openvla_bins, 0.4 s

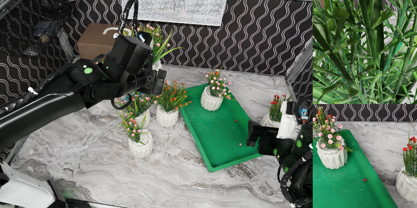R 317 63 560, 12 -45 88, 99 11 -8, 99. L -28 -89 599, 31 -25 92, 93 29 -24, 92. Camera 720, 0 -62 -79

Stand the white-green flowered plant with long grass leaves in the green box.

128 128 129 128 128 128 255 173 126 129 128 137 139 128
